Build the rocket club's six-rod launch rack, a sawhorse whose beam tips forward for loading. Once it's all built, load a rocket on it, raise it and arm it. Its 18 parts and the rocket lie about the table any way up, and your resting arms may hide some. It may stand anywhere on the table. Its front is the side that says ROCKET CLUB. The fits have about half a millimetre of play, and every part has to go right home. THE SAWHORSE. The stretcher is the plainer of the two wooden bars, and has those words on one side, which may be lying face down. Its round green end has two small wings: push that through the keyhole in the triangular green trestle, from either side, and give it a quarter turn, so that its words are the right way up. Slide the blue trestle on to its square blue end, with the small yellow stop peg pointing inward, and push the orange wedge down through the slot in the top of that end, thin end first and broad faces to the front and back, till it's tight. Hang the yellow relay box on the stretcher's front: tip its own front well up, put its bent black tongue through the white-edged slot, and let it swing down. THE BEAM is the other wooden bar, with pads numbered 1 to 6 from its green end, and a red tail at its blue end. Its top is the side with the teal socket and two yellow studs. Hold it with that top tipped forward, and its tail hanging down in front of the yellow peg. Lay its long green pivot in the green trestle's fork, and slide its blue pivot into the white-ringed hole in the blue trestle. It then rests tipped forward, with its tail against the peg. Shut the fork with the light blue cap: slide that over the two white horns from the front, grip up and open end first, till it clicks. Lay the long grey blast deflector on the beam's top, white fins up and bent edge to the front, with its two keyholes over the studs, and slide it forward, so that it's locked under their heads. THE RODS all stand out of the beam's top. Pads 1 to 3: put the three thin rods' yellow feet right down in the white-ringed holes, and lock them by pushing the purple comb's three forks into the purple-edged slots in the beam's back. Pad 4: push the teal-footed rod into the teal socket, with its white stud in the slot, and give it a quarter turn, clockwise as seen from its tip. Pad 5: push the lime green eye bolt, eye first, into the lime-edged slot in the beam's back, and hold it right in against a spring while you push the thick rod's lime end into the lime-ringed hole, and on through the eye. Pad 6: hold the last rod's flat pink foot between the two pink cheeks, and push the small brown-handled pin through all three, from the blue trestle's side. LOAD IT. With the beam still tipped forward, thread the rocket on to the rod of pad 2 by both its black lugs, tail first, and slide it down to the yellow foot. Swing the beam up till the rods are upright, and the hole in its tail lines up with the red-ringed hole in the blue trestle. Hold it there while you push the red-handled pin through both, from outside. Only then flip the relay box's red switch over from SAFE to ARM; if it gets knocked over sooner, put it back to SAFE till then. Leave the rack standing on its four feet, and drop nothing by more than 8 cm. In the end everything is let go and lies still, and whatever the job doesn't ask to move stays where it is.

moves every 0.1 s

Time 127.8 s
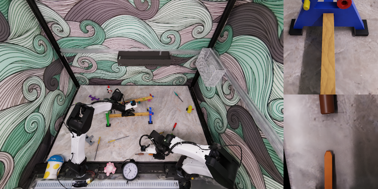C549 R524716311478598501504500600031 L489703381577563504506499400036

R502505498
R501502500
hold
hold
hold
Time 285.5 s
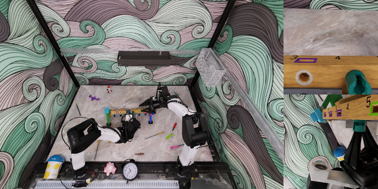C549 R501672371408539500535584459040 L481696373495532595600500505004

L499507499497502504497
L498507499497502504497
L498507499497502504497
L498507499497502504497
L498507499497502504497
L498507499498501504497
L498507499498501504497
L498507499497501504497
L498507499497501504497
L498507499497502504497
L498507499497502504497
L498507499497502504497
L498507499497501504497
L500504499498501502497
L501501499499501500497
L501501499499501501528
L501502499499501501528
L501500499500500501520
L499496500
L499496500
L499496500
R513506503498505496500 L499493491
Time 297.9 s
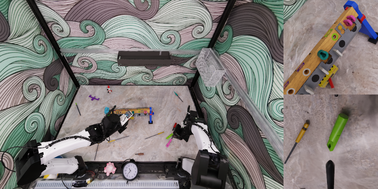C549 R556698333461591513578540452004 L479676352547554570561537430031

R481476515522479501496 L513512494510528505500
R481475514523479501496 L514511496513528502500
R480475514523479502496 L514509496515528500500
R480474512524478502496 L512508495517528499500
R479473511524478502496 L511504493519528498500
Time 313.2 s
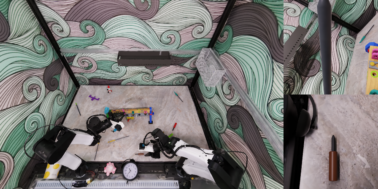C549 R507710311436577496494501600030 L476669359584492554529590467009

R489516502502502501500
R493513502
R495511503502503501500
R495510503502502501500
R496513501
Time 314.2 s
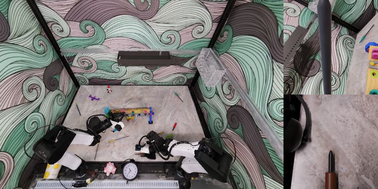C549 R502715311435576497495499600030 L476669359584493554529590467009

R502506500
R503507499
R504507498
R504507498
R504506498
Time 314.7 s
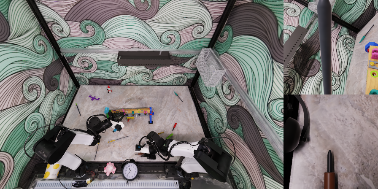C549 R502716311435576498495499600030 L476669359584493554529590467009

R502504499
R501502499
hold
R500500500500500500469
R500500500499500500469
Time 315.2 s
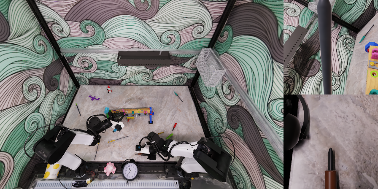C549 R502717311436577498496499600011 L476669359584493554529590467009

R500500500499500500488
R500500500500500500491
R500500500499500500491
R500500500499500500491
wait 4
R500491499 L515505499498505504492
R501483499 L529510498496511507492
R500482499 L530509499496511507492
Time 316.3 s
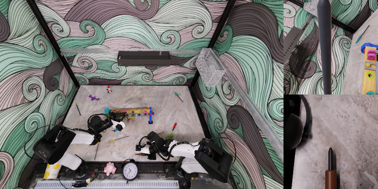C549 R502716311436577497496500600009 L477670359585496552526590465009

R499477500 L537512499496514509492
R500476499 L540520498494515512492
R500480499 L534518498494513510492
R500486500 L536519496494514511492
R501494499 L539522495493515512492
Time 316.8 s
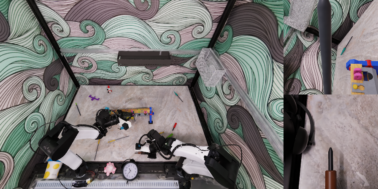C549 R502709311436577497496500600009 L491673359593507537510590458009

R500496499 L534519496494513510492
R498494501 L536520495494514511492
R497494502 L538522495493516512492
R497493502 L533518496494514510492
R497494502 L534520494494515511492
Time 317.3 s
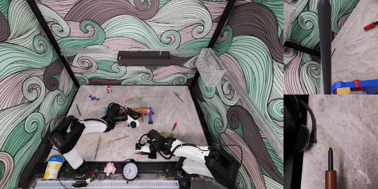C549 R503709310436577497496500600009 L504677360596520522492588453009

R498496501 L535524492493516512492
L529524500494513510492
L518524505495509507492
L506520503496505505492
L505513499497504502492
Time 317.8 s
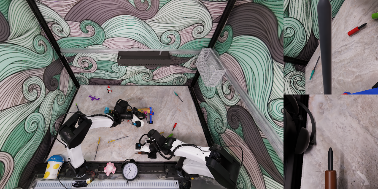C549 R502708310436577497496500600010 L511683360595530510479584451009

L504505499498503501492
L504502500499503500492
L504502501
L504501501
L503502501
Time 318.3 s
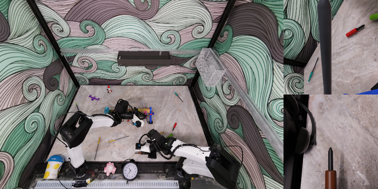C549 R502708310436577497496500600010 L512683360595530509478584451009

L501503500
L501503500
hold
hold
hold
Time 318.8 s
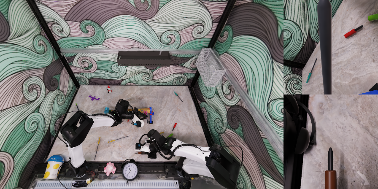C549 R502708310436577497496500600010 L512684360595530507477584450009

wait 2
R511503509503494497490
R523506516506488494490
R534506519506481492491
R539507512505474492491
R541503503504470495491
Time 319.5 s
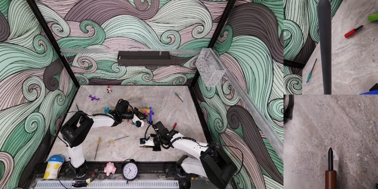C549 R511708322440580498485492599010 L512684360595530507477584450009

R541499495503468499491
R538492491503470499491
R534487489503472498491
R528483488505477494491
R526482488505482490491
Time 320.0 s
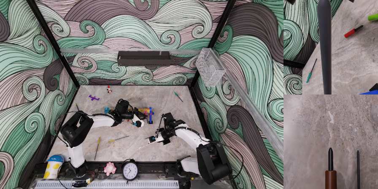C549 R523702327444583494460480590010 L512684360595530507477584450009

R525478490507489486490
R526473494510495483490
R523470500511500484490
R521469504511504486491
R516481500505504489490
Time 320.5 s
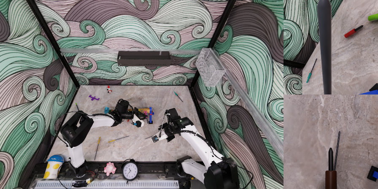C549 R529688331454588511454466582010 L512684360595530507477584450009

R514480501505506492490
R512476502506508494490
R510474503507508496490
R509468504509509497490
R510468502509510498490
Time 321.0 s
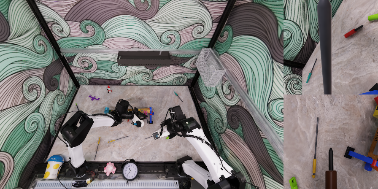C549 R531675335457586528460454579010 L512684360595530507477584450009

R510471501508510498490
R512468500508511500490
R514467500508512501490
R513475500505511501490
R512479505503512502490
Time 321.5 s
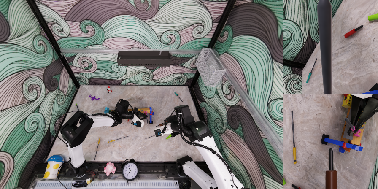C549 R533659335457577546470439574010 L512684360595530507477584450009

R512484511500513502490
R511490522495514503490
R510496529491514504490
R509510535486513505490
R506518537483512507490
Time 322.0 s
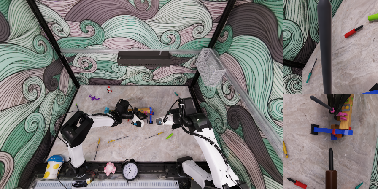C549 R537655344461578550484442580010 L512684360595530507477584450009

R503516529486508507490
R503516529488507509490
R504516529489506510490
R504516528490506510490
R498522529489503510490
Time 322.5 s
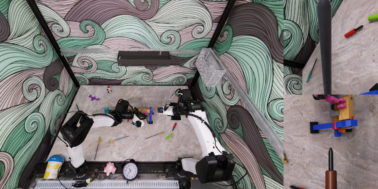C549 R541665359459583538499458591010 L512684360595530507477584450009

R493524528490500511490
R491522526491499510490
R486526525492496511490
R482527523493493511490
R478528523493491512490
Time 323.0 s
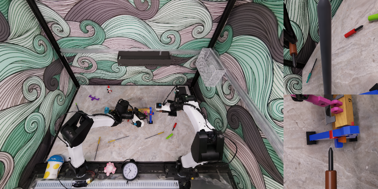C549 R538676370449582527501470595010 L512684360595530507477584450009

R478530520494491511490
R479527516495492510490
R481522511496492509490
R482518508497493508490
R483515505497493507490
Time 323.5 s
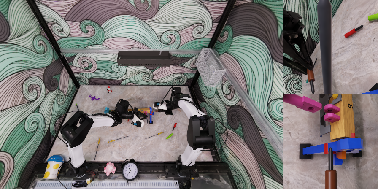C549 R532685376439577518497474597010 L512684360595530507477584450009

R486513502497495506490
R487511501497496505490
R487510500497497504490
R487510499496497503490
R487511499496497502490
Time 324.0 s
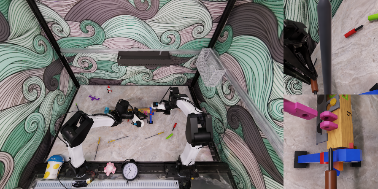C549 R529688378436575517494473596010 L512684360595530507477584450009

R487511499495498502490
R489510499495499502490
R491508497495500502490
R494507496495500501490
R495507496495500501490
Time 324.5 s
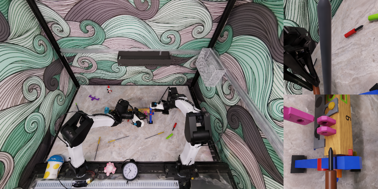C549 R527689379436575516494473596010 L512684360595530507477584450009

R495507495495499501490
R495507495495499501490
R496506495496499501490
R498504495496500501490
R499502496
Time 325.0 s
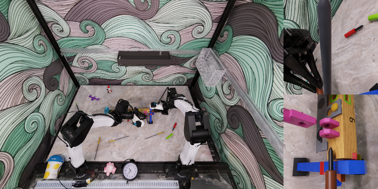C549 R526690379435575514493476597010 L512684360595530507477584450009

R500501497
R500501498
hold
hold
hold
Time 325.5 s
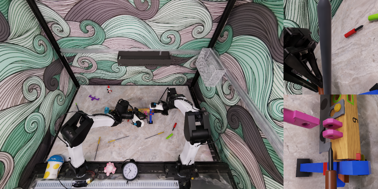C549 R526690378435575513493478597010 L512684360595530507477584450009

hold
L499501502500500499492
L499502504500499498492
L499503506499499497492
L498504506499499497492
L497502504
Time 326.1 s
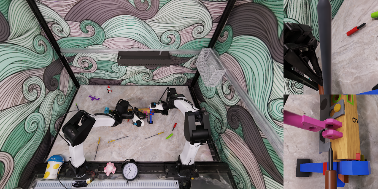C549 R526690378435575513493478597010 L512685362596528509480584450009

L498500501
L498500499
L498501498
L498501498
L498502498
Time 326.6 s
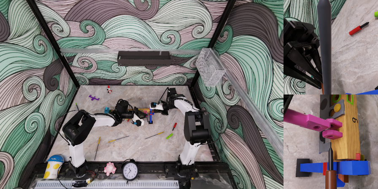C549 R526690378435575513493478597010 L512685363596527509481585451009

L498503498
L498503498
L499503498
L499503498
L499502499
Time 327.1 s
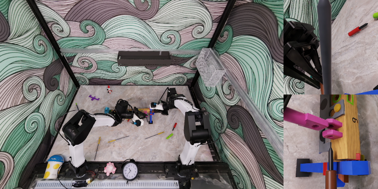C549 R526690378435575513493478597010 L512685363596527508481584450009

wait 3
L500500497
L501499494499501501492
L501497493
L502495494
L501495495
L500496498
L499496501
L500496502
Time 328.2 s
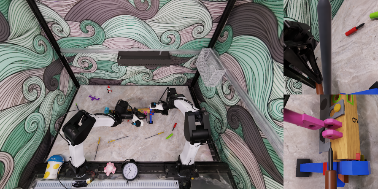C549 R526690378435575513493478597010 L512686362596528508480584449009

L501497502
L501497502
L501497502
L501497502
L502497502
L502497502
L502497503
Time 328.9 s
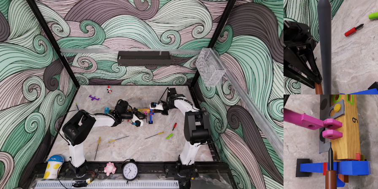C549 R526690378435575513493478597010 L512686362596528507480583449009

L501497502
L501498501
hold
hold
hold
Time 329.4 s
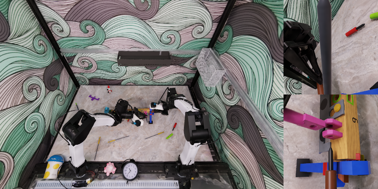C549 R526690378435575513493478597010 L512686362596528507479584449009

hold
L500500501
L500501502
L500501502
L500501503
L500501502
hold
L499501501
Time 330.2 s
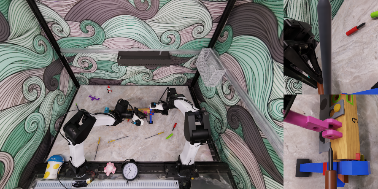C549 R526690378435575513493478597010 L512686363596528507479584449009

L499501502
L499502503
L500502504
L500501503
hold
hold
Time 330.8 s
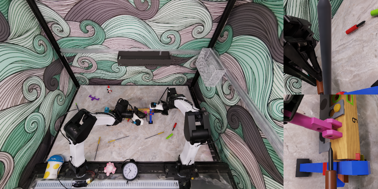C549 R526690378435575513493478597010 L512687364596528507479584449009

hold
L500500502
L500501504
L500503506
L500504507
L500504506
L500503506
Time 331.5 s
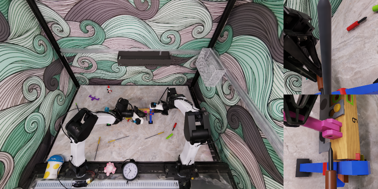C549 R526690378435575513493478597010 L512688367596528507480584449009

L500502503
hold
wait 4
R498500500
R495500500
R493500500
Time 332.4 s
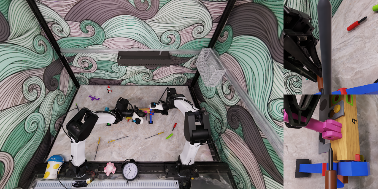C549 R525690378435575513493477597010 L512688367596528507479584449009

R492501500500499501490
R494501501
R497501501
R498500500
R498499500
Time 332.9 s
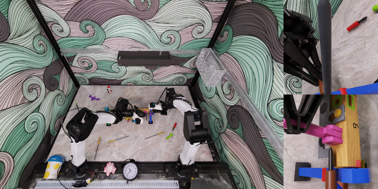C549 R524691378434574512493477597010 L512688367596527507480584449009

R498499500
R498499500
R498499500
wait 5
R498499500
R498500499
R498500499
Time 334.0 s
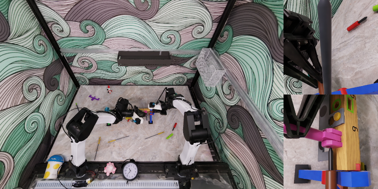C549 R523690378434574512493477597010 L512688367596527507480584449009

hold
hold
R498500499
R497500499
R496500499
R496500499
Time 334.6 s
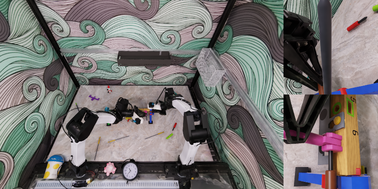C549 R522690378434574512493478597010 L512688367596527507480584449009

R497500500
hold
hold
hold
hold
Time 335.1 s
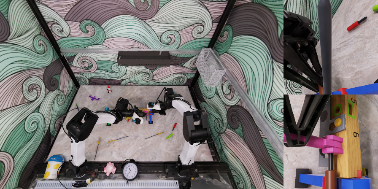C549 R521690378434574512493478597010 L512688367596527507480584449009

hold
R499500500
R499500501
R498501500
R498501500
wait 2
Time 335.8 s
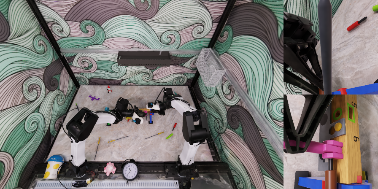C549 R520690378434574512492478597010 L512688367596527507480584449009

hold
hold
R499500500
R497500500
R494500500
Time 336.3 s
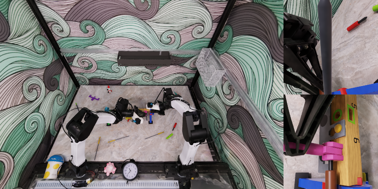C549 R519691378433574512492478597010 L512688367596527506480584449009

R493500500
R493500500
R494500500
R497500500
R497500500
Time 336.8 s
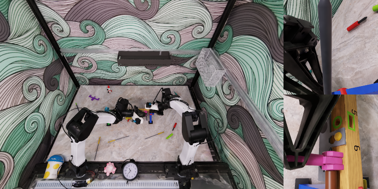C549 R517691378433573512493478597010 L512688367596527506480584449009

R497499500
R497500500
R498500500
R497500500
R498500500
